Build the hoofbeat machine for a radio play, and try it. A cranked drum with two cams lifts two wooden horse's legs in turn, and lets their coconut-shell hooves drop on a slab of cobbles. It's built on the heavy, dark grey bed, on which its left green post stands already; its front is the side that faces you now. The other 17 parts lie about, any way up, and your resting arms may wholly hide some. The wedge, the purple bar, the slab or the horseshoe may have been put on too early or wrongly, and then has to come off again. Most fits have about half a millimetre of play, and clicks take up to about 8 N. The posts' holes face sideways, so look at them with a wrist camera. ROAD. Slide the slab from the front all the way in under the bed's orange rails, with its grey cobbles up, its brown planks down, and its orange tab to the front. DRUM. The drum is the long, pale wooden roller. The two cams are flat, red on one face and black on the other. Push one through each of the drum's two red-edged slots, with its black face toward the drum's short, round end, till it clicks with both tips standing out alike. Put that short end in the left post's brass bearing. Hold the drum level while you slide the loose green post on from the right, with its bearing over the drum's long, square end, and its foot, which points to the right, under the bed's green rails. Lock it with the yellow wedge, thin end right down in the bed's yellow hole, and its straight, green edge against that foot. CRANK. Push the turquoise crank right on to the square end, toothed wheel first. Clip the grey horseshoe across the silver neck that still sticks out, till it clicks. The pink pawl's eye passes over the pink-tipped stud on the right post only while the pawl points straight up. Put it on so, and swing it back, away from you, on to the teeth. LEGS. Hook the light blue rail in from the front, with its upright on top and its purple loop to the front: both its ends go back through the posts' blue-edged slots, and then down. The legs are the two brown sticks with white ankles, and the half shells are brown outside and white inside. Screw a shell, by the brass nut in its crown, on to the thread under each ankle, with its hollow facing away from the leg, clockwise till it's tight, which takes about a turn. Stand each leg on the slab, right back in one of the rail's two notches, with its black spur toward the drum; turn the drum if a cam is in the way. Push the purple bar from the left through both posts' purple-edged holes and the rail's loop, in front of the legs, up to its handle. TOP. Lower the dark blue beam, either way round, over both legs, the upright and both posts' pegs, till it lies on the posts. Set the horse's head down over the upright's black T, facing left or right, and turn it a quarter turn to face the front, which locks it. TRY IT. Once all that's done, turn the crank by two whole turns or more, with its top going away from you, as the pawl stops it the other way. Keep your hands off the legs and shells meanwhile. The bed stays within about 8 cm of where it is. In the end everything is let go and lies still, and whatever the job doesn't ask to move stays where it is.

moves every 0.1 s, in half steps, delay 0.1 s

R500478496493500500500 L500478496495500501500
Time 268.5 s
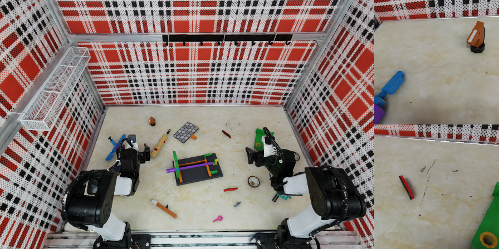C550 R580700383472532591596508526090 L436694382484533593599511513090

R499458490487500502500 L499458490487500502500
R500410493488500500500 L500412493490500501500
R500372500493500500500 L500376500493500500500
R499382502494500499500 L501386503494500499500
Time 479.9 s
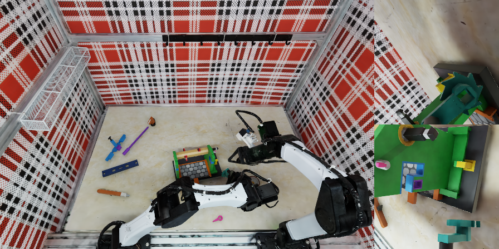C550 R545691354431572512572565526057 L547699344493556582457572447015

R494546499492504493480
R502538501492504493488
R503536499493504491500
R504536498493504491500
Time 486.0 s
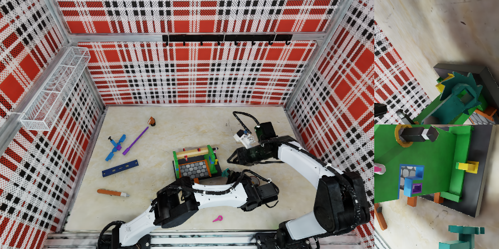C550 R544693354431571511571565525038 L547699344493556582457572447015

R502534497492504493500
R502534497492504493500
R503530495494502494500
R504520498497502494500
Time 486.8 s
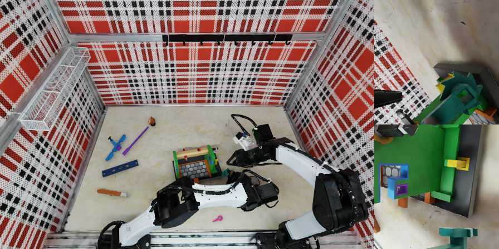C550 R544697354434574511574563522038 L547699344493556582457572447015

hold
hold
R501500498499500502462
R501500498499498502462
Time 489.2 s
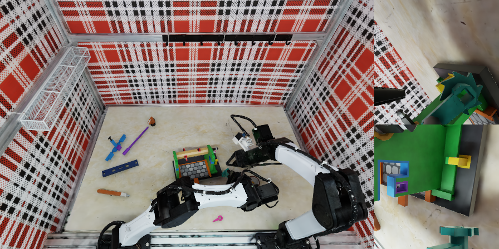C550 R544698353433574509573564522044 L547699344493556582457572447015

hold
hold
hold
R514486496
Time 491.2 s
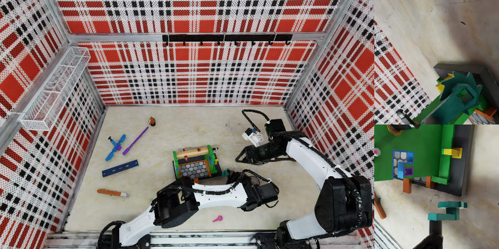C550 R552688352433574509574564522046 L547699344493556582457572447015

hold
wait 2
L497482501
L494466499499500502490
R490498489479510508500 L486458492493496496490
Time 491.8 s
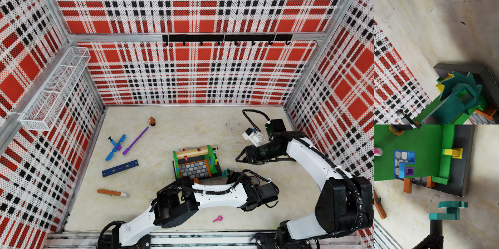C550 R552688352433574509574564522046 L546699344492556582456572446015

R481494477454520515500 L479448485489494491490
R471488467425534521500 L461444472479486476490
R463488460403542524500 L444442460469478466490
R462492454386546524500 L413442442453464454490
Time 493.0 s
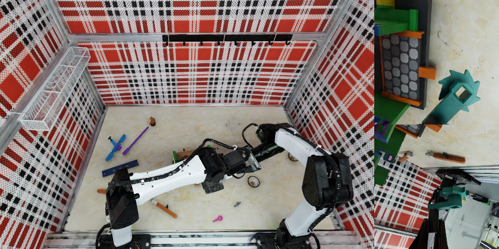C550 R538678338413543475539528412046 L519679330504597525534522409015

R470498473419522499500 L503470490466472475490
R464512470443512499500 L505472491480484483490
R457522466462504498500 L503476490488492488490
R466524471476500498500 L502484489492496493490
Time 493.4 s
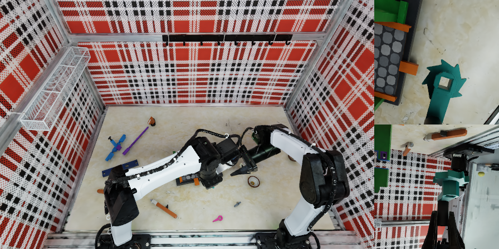C550 R534677336411536472532506406046 L519677330510598515545509411015

R481516482483502497500 L502484492494498494490
R493506491489504498500 L501484494496498495490
R497504489489502498500 L501484494496500495490
R499506486488500497500 L502484497
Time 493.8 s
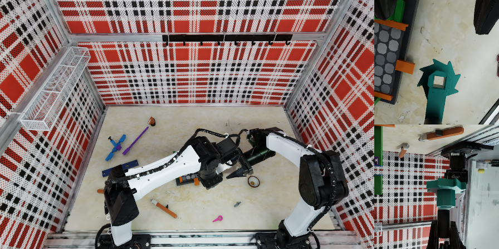C550 R530678335411535471532503405046 L519677330510599513546507412015

R499508486487500499500 L501488498
R499508486489500498500 L500492500
R498506487489500498500 L499494502
R498502492494500499500
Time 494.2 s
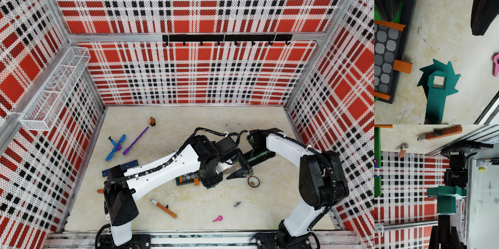C550 R530679334411535470532499405046 L519675329512599512547505412015

R499500495
hold
hold
hold
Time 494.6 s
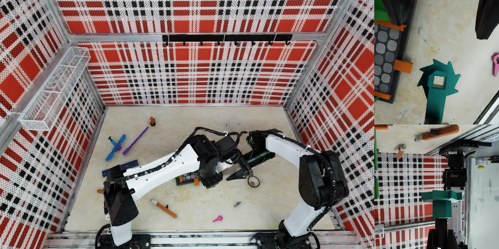C550 R530679333411534469532498405046 L519675329512599512547505412015

hold
R486506496502500501512
R471514494501500503512
R458518492502500504507
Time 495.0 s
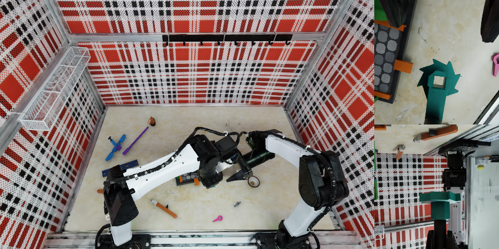C550 R529680332411534469532496405054 L519675329512599512547505412015

R454516499506502506500
R456512504509502505500
R458508508509504505500
R464506507509502505500
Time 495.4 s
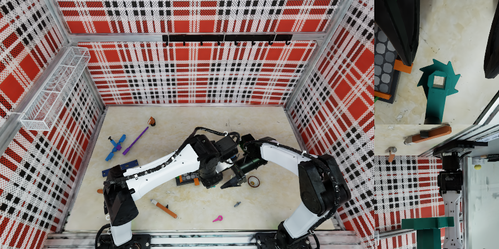C550 R523683328412533466534494406057 L519675329512599512547505412015

R469508501507502504500
R480502507508502502480
R487498511508502502480
R493494517510502503489
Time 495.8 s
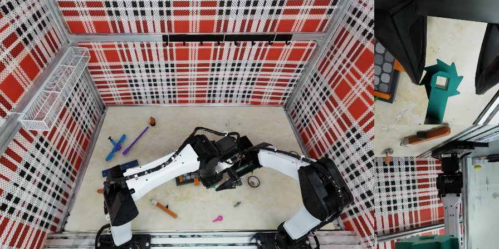C550 R519685326412533466534493406044 L519675329512599512547505412015

R494496515510502503500
R495496513510500503500
R496496511510500503500
R497498510508500502500
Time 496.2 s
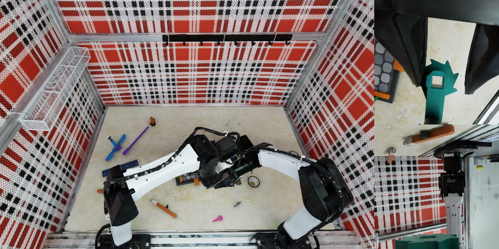C550 R519685327412533467533494406038 L519675329512599512547505412015

R498498508506500501500
R499498506
R500498504
hold
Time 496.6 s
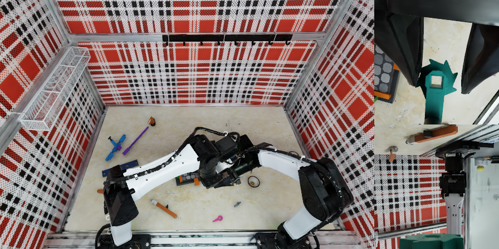C550 R519685327411533467533496406038 L519675329512599512547505412015

hold
hold
hold
hold
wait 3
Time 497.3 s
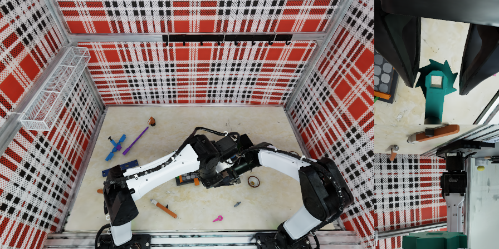C550 R518684328411533468533497406038 L519675329512599512547505412015

hold
R500502500500500500461
R500502500500500500461
R500502500500500500482
R500502500500500500482
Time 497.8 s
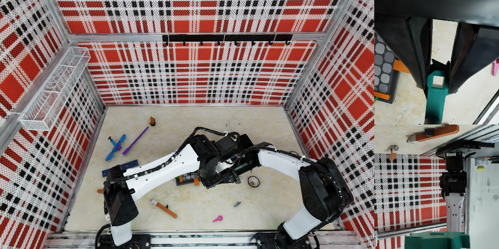C550 R519684328411533468533497406018 L519675329512599512546505412015

R500502500500500500482
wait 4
L500500500500498500524
L500500500500500500524
L500500500500500500520
hold
hold
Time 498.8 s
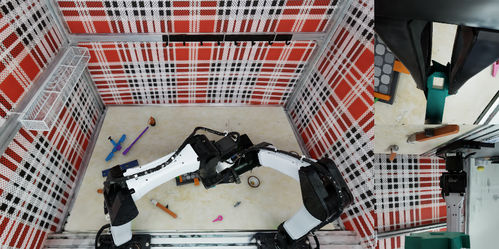C550 R519684328411533468533497406018 L520675329513598512547505412038

hold
L490478489
L482452483497500505500
L480440483
L477442484494498506500
R511500509525496505490 L479474497484496504500
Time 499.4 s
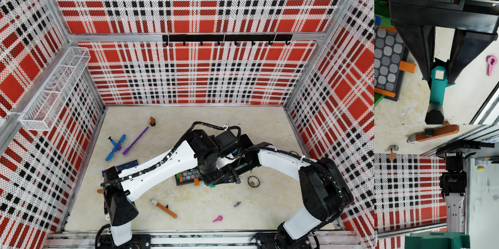C550 R519684328411533468533497406018 L520664329517597514547505412038

R520498517551490511490 L482498510474492501500
R532496528582482518490 L491514548459484487500
R541490538605476522490 L499524576447478476500
R544484544619472523490 L509532607439474462500
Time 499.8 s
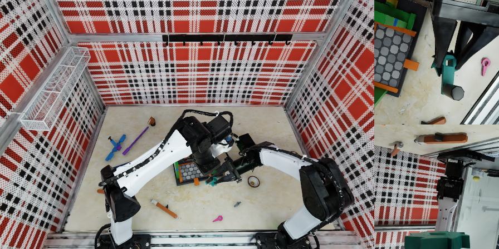C550 R522686331411535472538526411018 L517660339524597506556491418038

R541478545629468522490 L516534619435472448500
R540478547631466518490 L522544624439472439500
R537480547630466516490 L526552626443474432500
R536482549630466511490 L530556619454476432500
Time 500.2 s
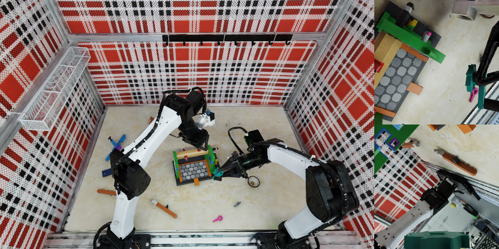C550 R529686338410540482543573447018 L513666364549587489566456439038

R535484551631466510490 L532554611464478435500
R533484554633466506490 L526550582472484449500
R531484558635466503490 L520550558476488463500
R528488558634468497490 L518542524479494476500
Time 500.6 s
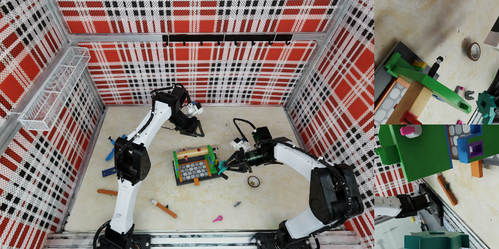C550 R534686345410543492543590495018 L513672381568572489560436452038

R528492556634468493490 L519534504483498485500
R526498555633468490490 L517528491484502491500
R525502556631468486490 L515526490485504494500
R523502560631468482490 L513528489485504494500
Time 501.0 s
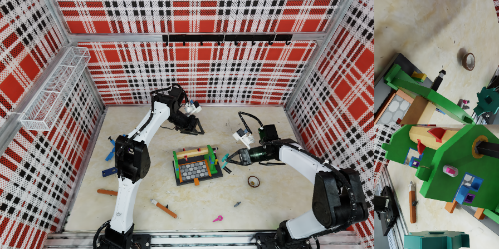C550 R538686354411545505541574553018 L513673384573568489558431456038

R522500561633470478490 L512528488486504496500
R520500560633472474490 L511524490488502497500
R519500562634472472490 L507518492491502499500
R514498564635474468490 L501512494
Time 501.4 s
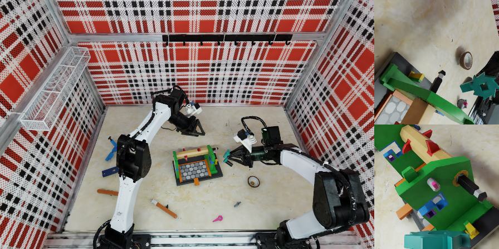C550 R541689363414546520533521592018 L514676384574566485556428458038

R511498564634474465490 L500508496
R510500566633476459490 L500504496
R509500568630478456490
R509506568624482454490
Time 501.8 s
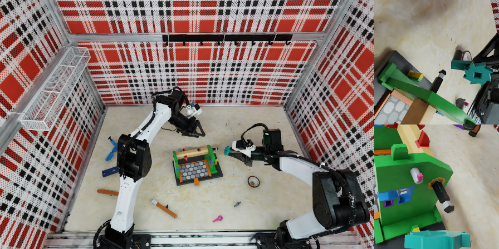C550 R542690371417544534520467592018 L514676383574565485556428459038

R509512563618484453490
R506512552600488456490
R503506546585490462490
R490498533563494472490
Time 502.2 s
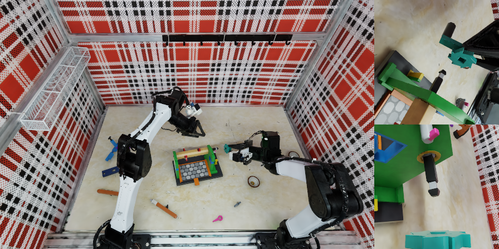C550 R544693378422541547501425567018 L514676383574565485556428459038

R477496524546498481490
R465498508527500490490
R462502501514502496490
R477500503507504500490
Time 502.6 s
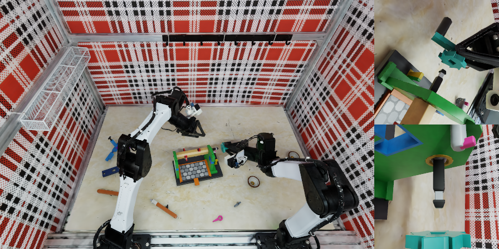C550 R539693379423539551490415551018 L514677383574566484556428459038

R492498509506506501490
R503496511503506502490
R504496509503506502490
R502498508503506502490
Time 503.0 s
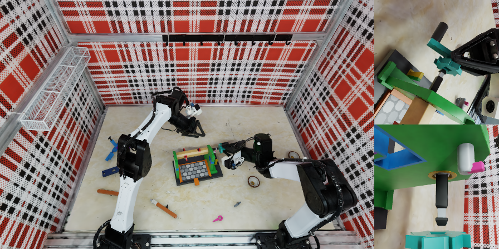C550 R537694379423539551489414550018 L514677383574566484556427459038

R502498508503506502490
R501498505
R500498504
R501496503
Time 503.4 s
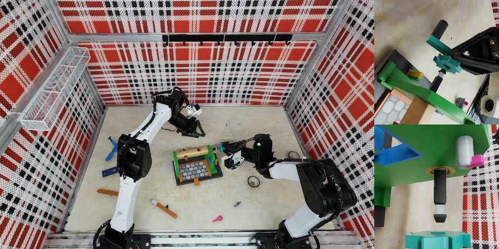C550 R537694380424538553491414549018 L514677383574566484556427459038

hold
hold
hold
hold
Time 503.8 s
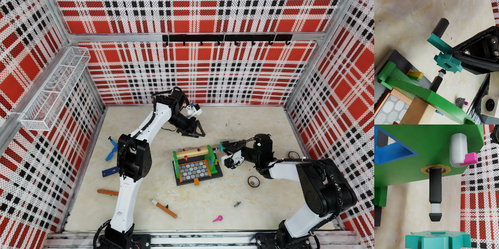C550 R538693380425538554492413549018 L514677383574566484556427459038

R497502498497500501490
R493504496496502500490
R490504497
R490504497
R496502500
hold
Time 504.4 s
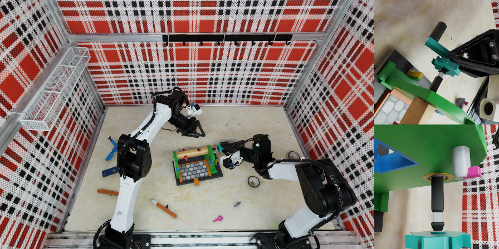C550 R536693380425538554492414550018 L514677383574566484556427459038

hold
hold
R498500499
R496500500
R492500498
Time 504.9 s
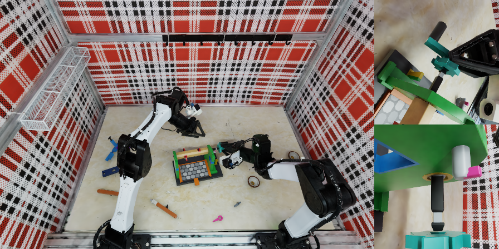C550 R536694380425539554492414550018 L514677383574566484556428459038

R492500498
R492500498
R494500499
R496500500
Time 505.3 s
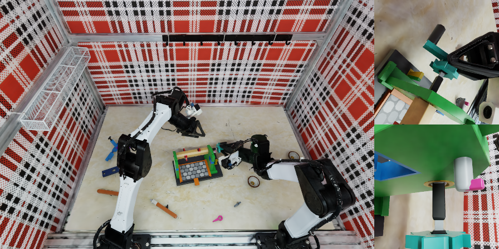C550 R535694379425539554492414550018 L514677383574566484556428459038

hold
hold
hold
R492500498500500500508
R486500496
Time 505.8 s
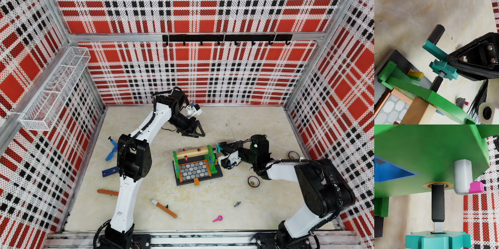C550 R534694379425539554492414550018 L514677383574566484556428459038

R481500496
R481500496
R483500497
R483500497
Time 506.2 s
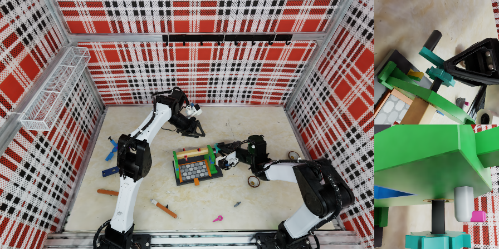C550 R531694379425539554492414550019 L514677383574566484556428459038

R483500497
R480500498
R480500498
R480500498
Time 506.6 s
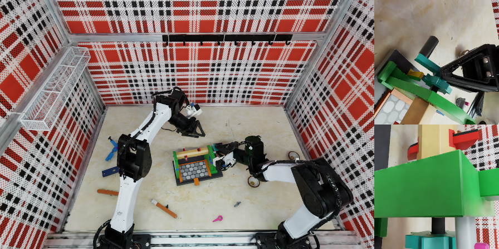C550 R529694378426539554492414550019 L514677383574566484556428459038

R480498495499498502500
R479498492499494502500
R485498494
R489498496
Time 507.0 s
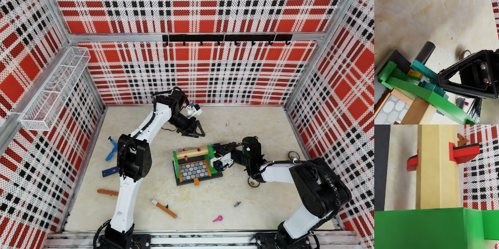C550 R526694378426539555492414550019 L514677383574566484556428459038

R489498496
R489498496
R489498496
R489498496
R489498496
R489498496
R491498495
R491498495
R491498495
R497500498487498499500
R503500502474500497500
R504502500465500493500
R504502500458502492500
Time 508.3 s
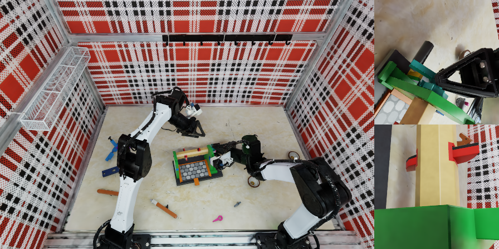C550 R526694378426544551491418557019 L514677383574566484556428459038

R505504499457502491500
R505504499457502491500
R505504499457502491500
R505504499457502491500
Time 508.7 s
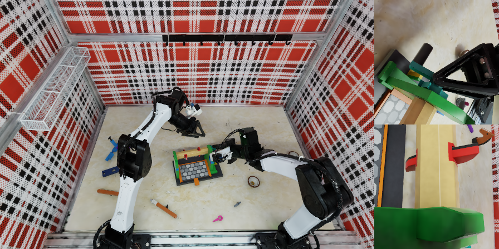C550 R526695378428555541487431571019 L514677383574566484556428459038

R504504498457502491500
R504504498458502492500
R504504498457502494500
R505502496457500494500
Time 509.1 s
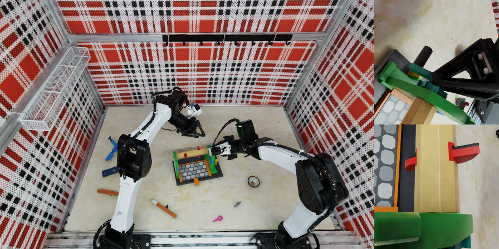C550 R526696377432568526484451586019 L514677383574566484556428459038

R505502496457500494500
R505502496457500494500
R505502496459502495500
R505502496459502495500
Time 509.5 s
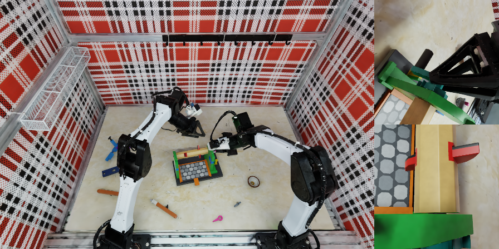C550 R527697376435575511482472594019 L514677383574566484556428459038

R505502496459502495500
R505502496456502495500
R506502494460502497500
R506502494463502497500
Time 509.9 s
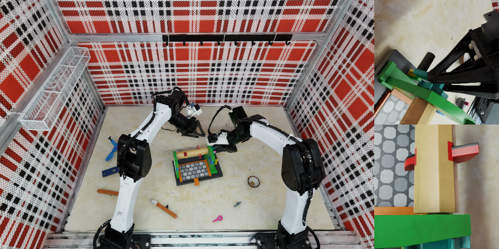C550 R527697375439579495482493598019 L514677383574566484556428459038

R505502496475502499500
R505502496483500502500
R504502498492500502500
R504502498494500503500
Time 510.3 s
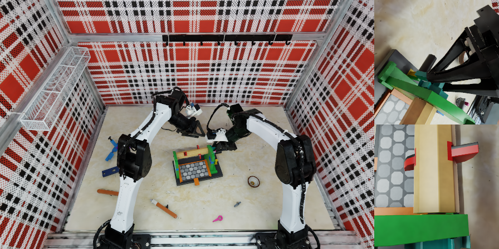C550 R527697375440579488482502598019 L514677383574566484556428459038

R504500498495500504500
R504500498495500504500
R504500498
R504500498
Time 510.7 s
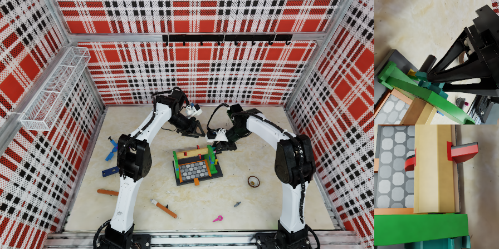C550 R527697375439578487483503598019 L514677383574566484556428459038

hold
hold
hold
hold
